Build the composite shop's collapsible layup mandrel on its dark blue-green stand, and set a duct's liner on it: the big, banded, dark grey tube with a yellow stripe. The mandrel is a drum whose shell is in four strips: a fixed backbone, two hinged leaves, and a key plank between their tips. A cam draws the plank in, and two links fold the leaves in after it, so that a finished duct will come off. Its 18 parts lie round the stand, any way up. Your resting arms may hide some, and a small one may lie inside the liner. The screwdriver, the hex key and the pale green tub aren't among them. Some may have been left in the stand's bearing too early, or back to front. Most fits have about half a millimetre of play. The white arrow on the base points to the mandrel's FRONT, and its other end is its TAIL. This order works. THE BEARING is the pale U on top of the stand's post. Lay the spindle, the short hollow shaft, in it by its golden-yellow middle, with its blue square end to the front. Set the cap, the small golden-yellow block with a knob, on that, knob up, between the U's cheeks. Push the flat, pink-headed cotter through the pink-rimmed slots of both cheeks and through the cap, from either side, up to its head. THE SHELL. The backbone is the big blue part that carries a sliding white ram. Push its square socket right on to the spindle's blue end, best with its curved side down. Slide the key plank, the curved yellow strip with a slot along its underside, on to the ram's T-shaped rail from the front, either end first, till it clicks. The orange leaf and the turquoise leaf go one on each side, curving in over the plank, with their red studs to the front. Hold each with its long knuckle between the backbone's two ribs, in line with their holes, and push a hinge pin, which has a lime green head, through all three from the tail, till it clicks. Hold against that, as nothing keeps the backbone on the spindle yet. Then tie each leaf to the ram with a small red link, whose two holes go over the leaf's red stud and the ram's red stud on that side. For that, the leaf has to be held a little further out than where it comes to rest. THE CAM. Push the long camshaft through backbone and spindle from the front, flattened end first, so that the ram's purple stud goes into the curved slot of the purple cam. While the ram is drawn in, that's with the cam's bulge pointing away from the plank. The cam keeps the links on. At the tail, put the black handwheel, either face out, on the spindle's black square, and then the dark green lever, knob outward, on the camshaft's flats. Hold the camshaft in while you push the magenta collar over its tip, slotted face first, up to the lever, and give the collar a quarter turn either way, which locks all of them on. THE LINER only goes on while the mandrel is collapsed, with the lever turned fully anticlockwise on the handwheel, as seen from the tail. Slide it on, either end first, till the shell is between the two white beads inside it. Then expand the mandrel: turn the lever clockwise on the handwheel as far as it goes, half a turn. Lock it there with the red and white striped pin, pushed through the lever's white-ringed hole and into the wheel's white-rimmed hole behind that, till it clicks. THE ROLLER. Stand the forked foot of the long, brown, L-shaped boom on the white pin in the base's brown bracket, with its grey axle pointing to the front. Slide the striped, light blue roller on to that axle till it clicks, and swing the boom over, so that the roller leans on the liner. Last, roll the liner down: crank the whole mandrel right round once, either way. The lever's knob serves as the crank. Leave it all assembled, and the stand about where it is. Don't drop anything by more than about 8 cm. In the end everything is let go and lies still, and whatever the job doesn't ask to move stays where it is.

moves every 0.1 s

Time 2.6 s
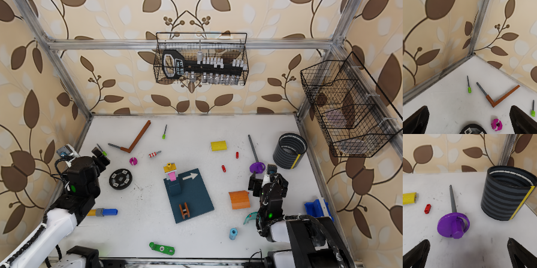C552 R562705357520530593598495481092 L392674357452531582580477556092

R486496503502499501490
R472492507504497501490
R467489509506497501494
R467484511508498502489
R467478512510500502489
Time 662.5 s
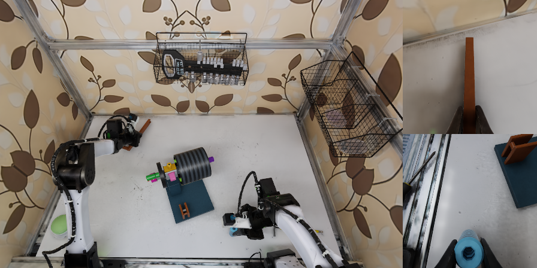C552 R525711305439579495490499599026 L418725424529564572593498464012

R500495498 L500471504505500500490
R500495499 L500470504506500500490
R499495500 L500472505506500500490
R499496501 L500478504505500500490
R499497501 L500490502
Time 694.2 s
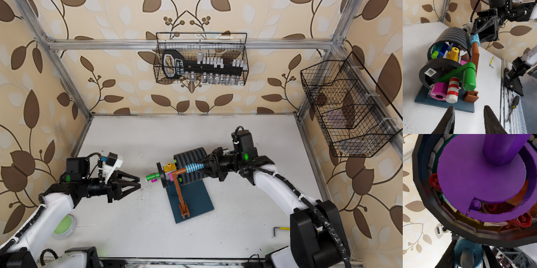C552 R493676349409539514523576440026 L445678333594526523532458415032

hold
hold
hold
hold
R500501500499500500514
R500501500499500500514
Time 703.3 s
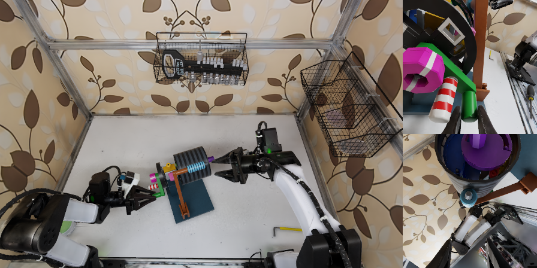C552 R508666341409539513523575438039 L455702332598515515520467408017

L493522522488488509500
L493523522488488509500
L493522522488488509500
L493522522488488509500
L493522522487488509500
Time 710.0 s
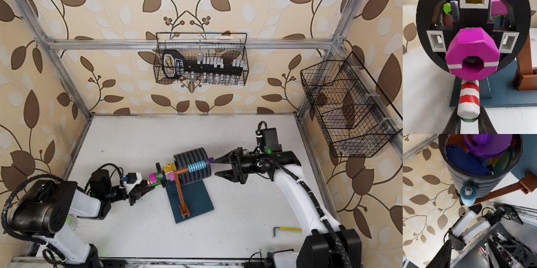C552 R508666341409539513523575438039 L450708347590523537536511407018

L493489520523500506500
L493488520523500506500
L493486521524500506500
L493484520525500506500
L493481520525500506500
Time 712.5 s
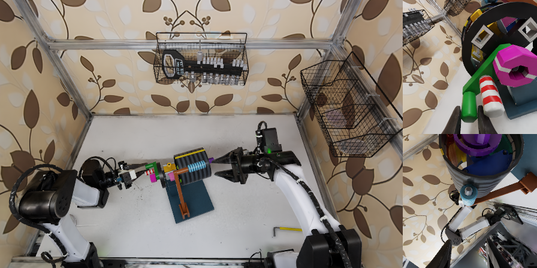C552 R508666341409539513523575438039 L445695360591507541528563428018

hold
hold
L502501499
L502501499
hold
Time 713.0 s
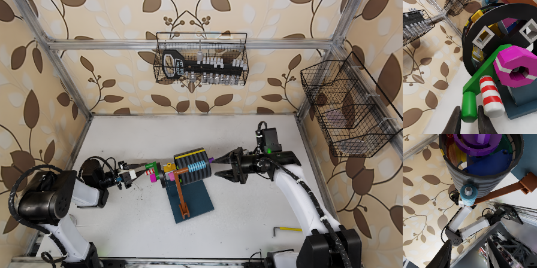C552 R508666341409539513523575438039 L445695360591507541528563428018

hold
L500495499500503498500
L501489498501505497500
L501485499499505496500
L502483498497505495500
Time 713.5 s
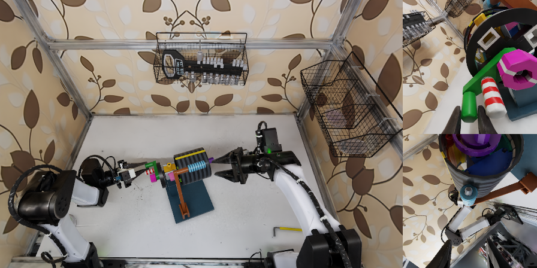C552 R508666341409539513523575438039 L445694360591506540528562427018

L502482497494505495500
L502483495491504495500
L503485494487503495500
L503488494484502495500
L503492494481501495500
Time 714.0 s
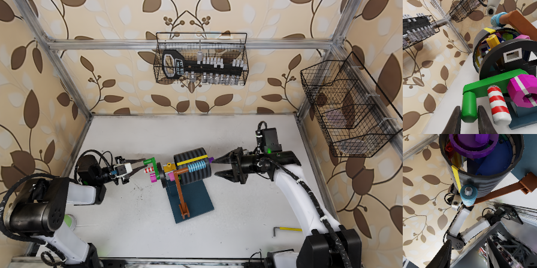C552 R508666341409539513523575438039 L445687359592505539530555422018

L503494494480501495500
L503495494479501496500
L504495494479501496500
L505495493479501496500
L505496493480501496500
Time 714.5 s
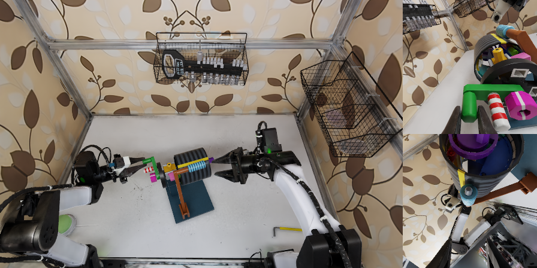C552 R508666341409539513523575438039 L445684358591509540534537414018

L506496492480501496500
L506495491480502495500
L507494489480502495500
L508492488480503495500
L509489485482504495500
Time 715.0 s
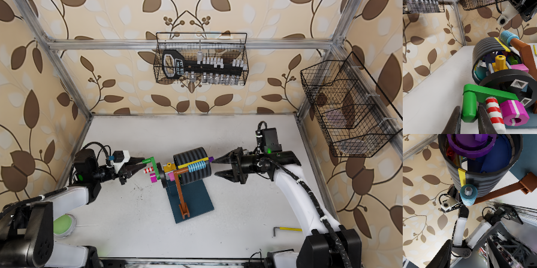C552 R508666341409539513523575438039 L445682357590515541538517409018

L511487482483505495500
L512487479484505495500
L513486476485505495500
L514489473487505495500
L515491471488505495500
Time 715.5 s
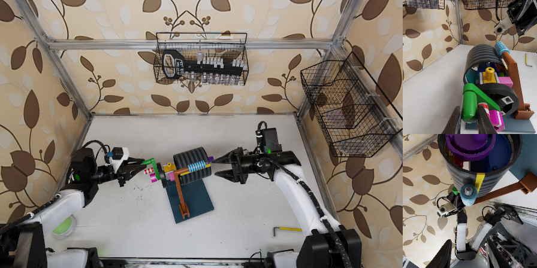C552 R508666341409539513523575438039 L448677352590518540540504409018

L515495470488505495500
L515499469488505495500
L515503468488505495500
L515506468488505495500
L515510468488505495500
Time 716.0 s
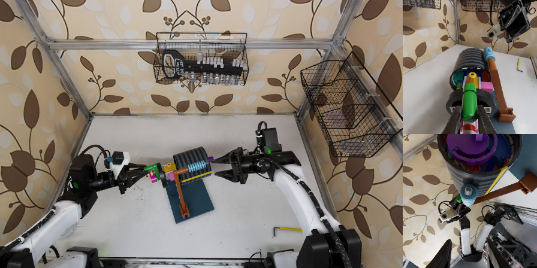C552 R508666341409539513523575438039 L451675344590518540541497409018

L514513471488505496500
L511513477489505496500
L509514481490505497500
L509515482490505497500
L509516482491505497500
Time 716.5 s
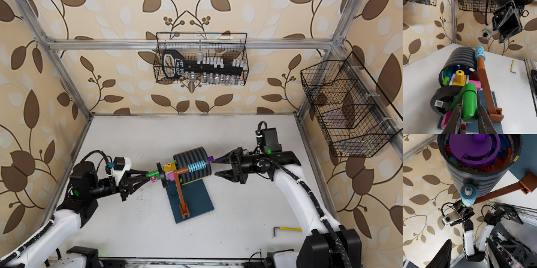C552 R508666341409539513523575438039 L453676339590518539541491409018

L508517482491505498500
L508517482491506498500
L507518484491505498500
L507518484491505498500
L507517486491505499500
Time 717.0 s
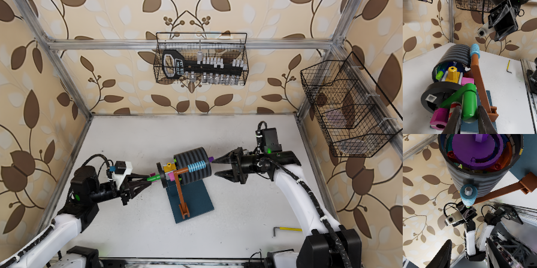C552 R508666341409539513523575438039 L454678336591517537539489409018

L506515489492505499500
L505514490493504499500
L505514490492504499500
L505513490493504499500
L505513490493504499500
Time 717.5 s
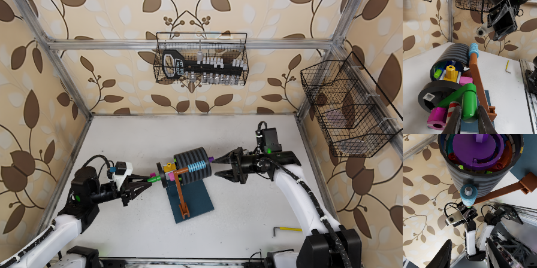C552 R508666341409539513523575438039 L455678335592517536539487409018

L504512491493504500500
L503510494495503500500
L502507497496502500500
L501505498
L501503500
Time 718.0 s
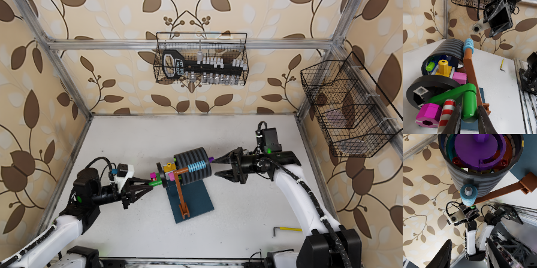C552 R508666341409539513523575438039 L455680333593518533536483408018

L500503500
L500503500
L500502500
L500503500
L500502500
hold
L500501500500500501514
hold
L499500501500499500496
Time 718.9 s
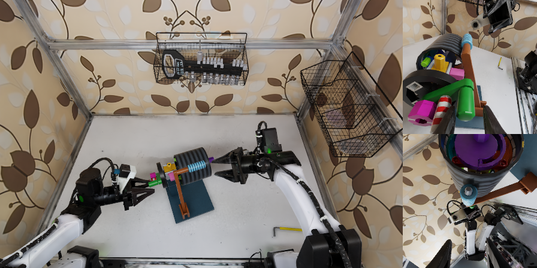C552 R508666341409539513523575438039 L456683332593520530534479408028

L497495503504498500491
L497494504505498500495
L498492502505499499500
L499493502504500499500
L499494501504500499500
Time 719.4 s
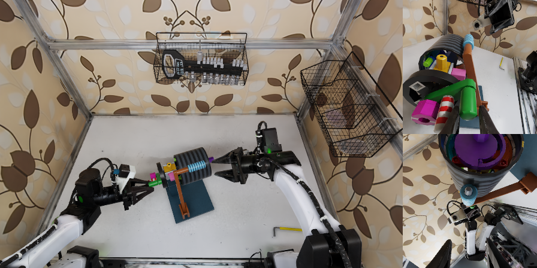C552 R508666341409539513523575438039 L456682332593520532536481409021

L496497497502502500500
L492500492500503500500
L487502489499503500500
L485504486497503500500
L483506484496504500509
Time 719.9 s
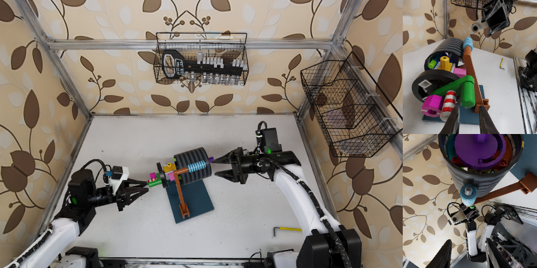C552 R508666341409539513523575438039 L451680331593518533535485408022

L482507483495504500509
L488507486495504500506
L490502488496503499511
L491497491498503499510
L489494493499502499505
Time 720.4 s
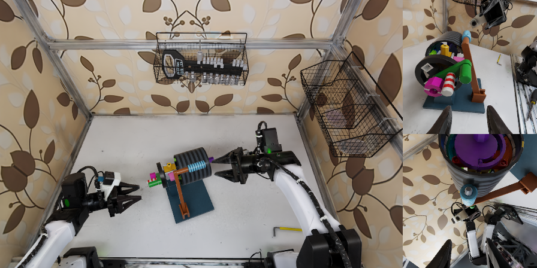C552 R508666341409539513523575438039 L445682327593519532535483408038

L492494495
L494496495498502499500
L494497496497501499500
L493496498497500499500
L492496499497500499500
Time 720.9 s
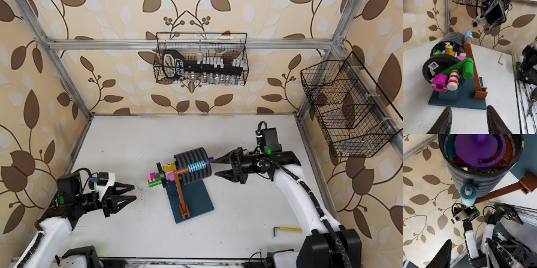C552 R508666341409539513523575438039 L441682327592519533536485408038

L494496499497500499500
L497496498497501498500
L500497497497501498500
L501496497497501498500
L501495498497501498500
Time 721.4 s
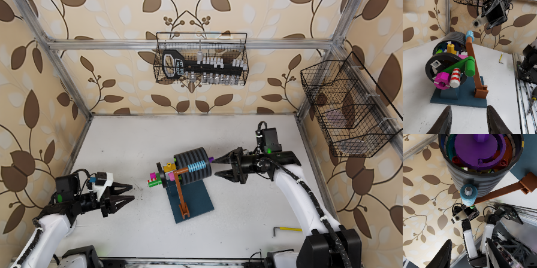C552 R508666341409539513523575438039 L440682327592519533536485408038

L501495498497501498500
L500496499
L500497500
hold
hold
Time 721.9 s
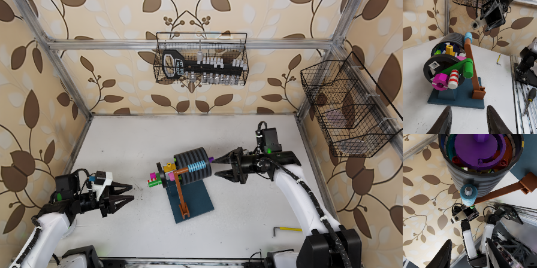C552 R508666341409539513523575438039 L440681326593519532535482408038

hold
hold
L501501509506499501500
L501502516511499502500
L503506519514499503500
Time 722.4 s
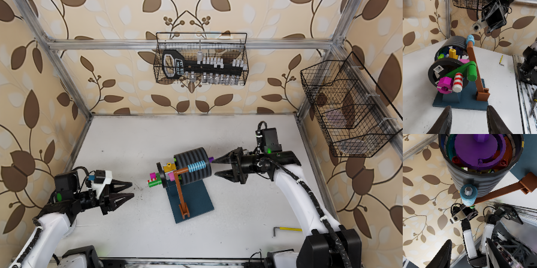C552 R508666341409539513523575438039 L440680329593517533536489407038

L505511519514499503500
L506513519515499504500
L505512521516498504500
L505511523517497504500
L505512523518496504500
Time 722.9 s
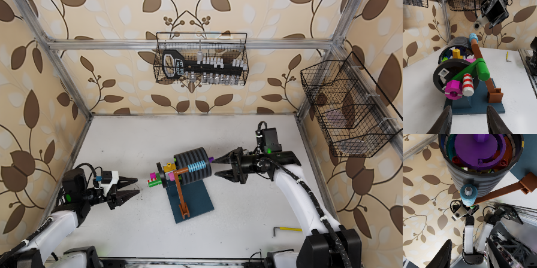C552 R508666341409539513523575438039 L443685335593513533533503406038

L505512521517496504500
L504510520517496504500
L503506516515496503500
L503506513511496503500
L503506509508496502500
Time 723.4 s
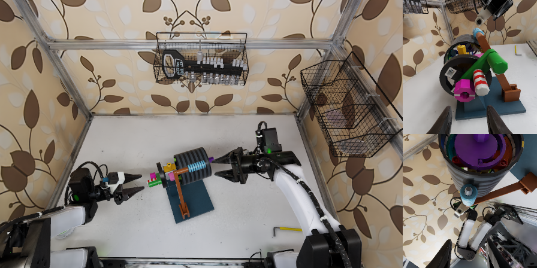C552 R508666341409539513523575438039 L445689340593511534532518407038

L503508508506496502500
L502510507504496502500
L502511507503497501500
L502511506503497501500
L502508504502497501500
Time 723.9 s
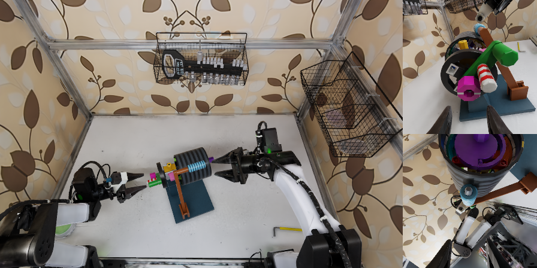C552 R508666341409539513523575438039 L445692343593510534532522408038

L502504502502496501500
L501502501502496501500
L500503501500496501500
L500504500499496501500
L500505500499496501500
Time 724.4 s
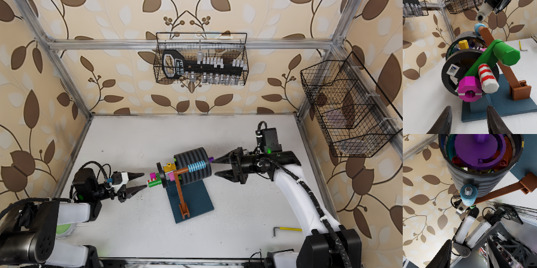C552 R508666341409539513523575438039 L446692343593510536532524409038

L500504500499497501500
hold
hold
hold
hold
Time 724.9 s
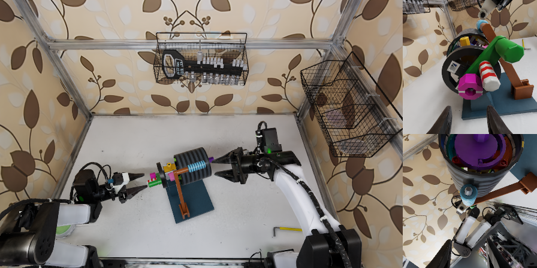C552 R508666341409539513523575438039 L446693344592511538534524409038

hold
hold
L505499502500500499500
L509498505501499499500
L512498506
L511501507
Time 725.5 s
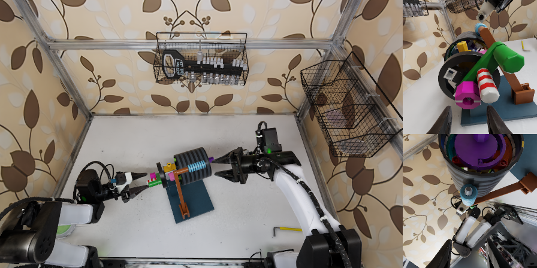C552 R508666341409539513523575438039 L449692344592510537534525409038

L510501508
L509502508
L508502507499499500500
L508502506
L505501505499501500495
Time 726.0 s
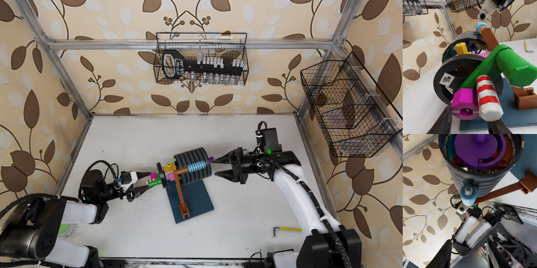C552 R508666341409539513523575438039 L452692345592511538535525410038

L503500505500501500495
L502500504500502500494
L502501503499502500494
L503501502499502500494
L503501502499502500494
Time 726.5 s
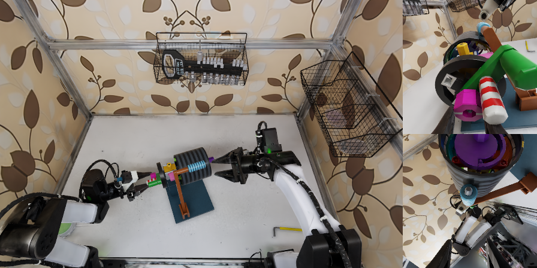C552 R508666341409539513523575438039 L452692345592510539535525410032

L502501501499502500495
L502501501499502500495
L502501502506501502507
L502500503513501505500
L502500503517501506500
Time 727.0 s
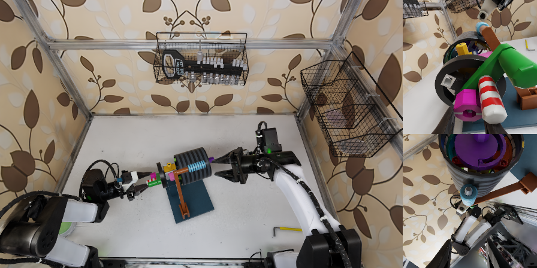C552 R508666341409539513523575438039 L452692346592510538534529411032

L502500503519501507500
L502499503520500508500
L502499502521500508500
L502499502522500508500
L503499501522500508500
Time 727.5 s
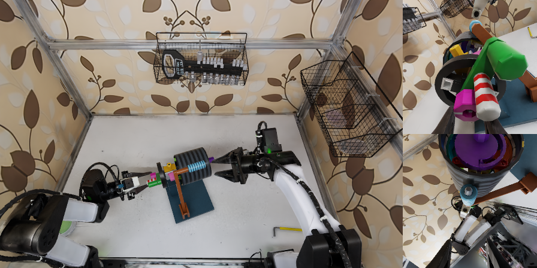C552 R508666341409539513523575438039 L452692346592509539530548418032

L503499501522499508500
L502499501522499508500
L502499501520499507500
L502500501517500507500
L502500501512499505500
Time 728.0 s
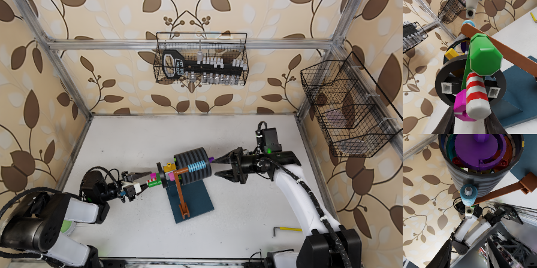C552 R508666341409539513523575438039 L452692346591508541526566429032

L502501500509499504500
L503501500506499502500
L503501500504499502500
L502501500503499501514
L502501500503500501510
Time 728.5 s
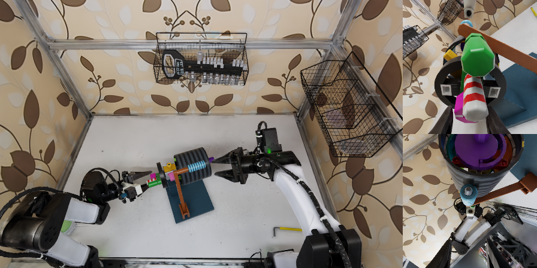C552 R508666341409539513523575438039 L453692346591507541525569432039

L501501501502499501505
L498501503
L498501502
L498501501
L494502497499500501500
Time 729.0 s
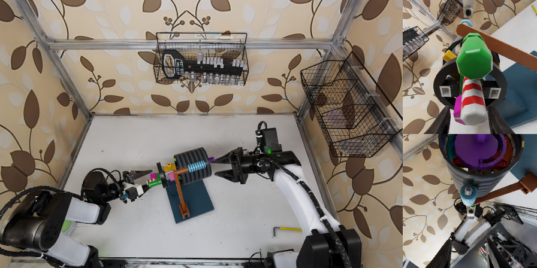C552 R508666341409539513523575438039 L453692346591508542525571434042

L490504493497502501500
L485506488494501501500
L482505485491501501500
L481503483490501500500
L480502482489501500500
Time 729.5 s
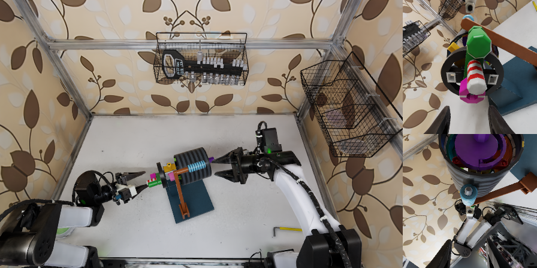C552 R508666341409539513523575438039 L446691345589511545526569433042

L487505484489502500500
L490505484489503500500
L491505486490503500500
L489502488492501499500
L493498491494502499500
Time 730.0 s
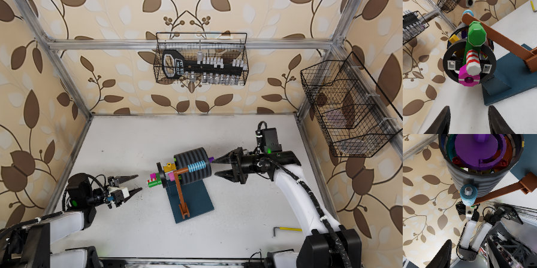C552 R508666341409539513523575438039 L440692341587516546527564428042

L491493493496501499500
L487489495497500499500
L489489496
L495492495498502499500
L501496494497504498500
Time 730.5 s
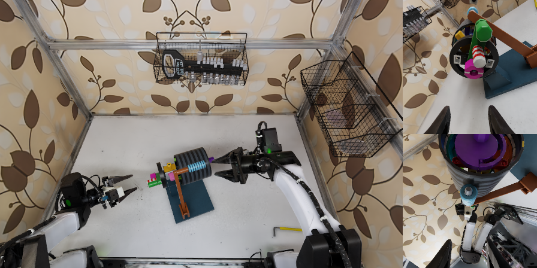C552 R508666341409539513523575438039 L436691341586518549528563428042

L501496495498504498500
L501493497499503498500
L501492498500503498500
L501493498500502498500
L501495498
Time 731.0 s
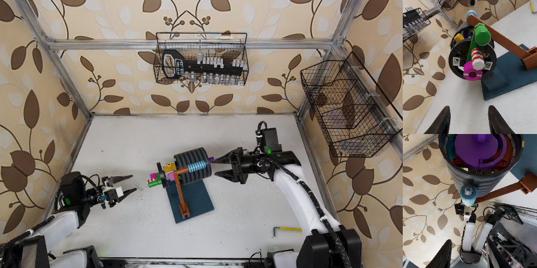C552 R508666341409539513523575438039 L437690340587517546527562426042

L501498498
hold
hold
hold
hold
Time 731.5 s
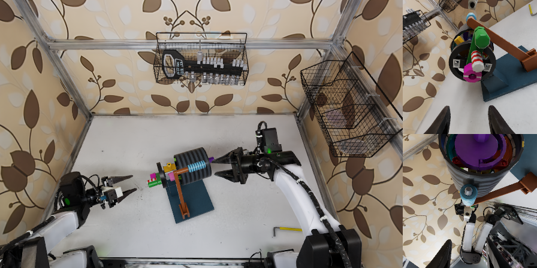C552 R508666341409539513523575438039 L437690340587517546527562426042

hold
hold
hold
hold
hold
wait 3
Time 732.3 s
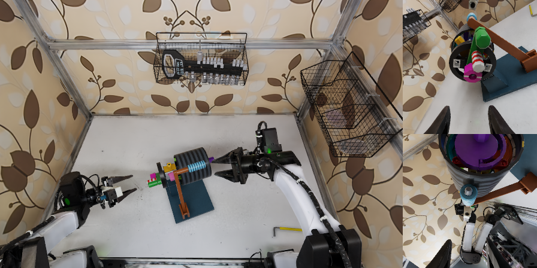C552 R508666341409539513523575438039 L437689340587516546527561426042

hold
hold
hold
hold
hold
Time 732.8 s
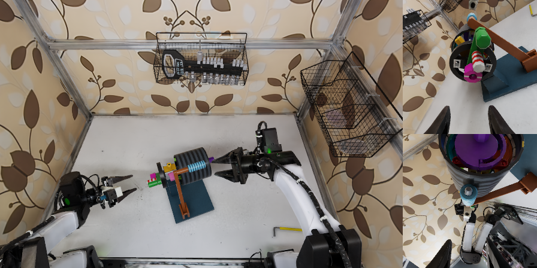C552 R508666341409539513523575438039 L437689340587516546527562426042

done
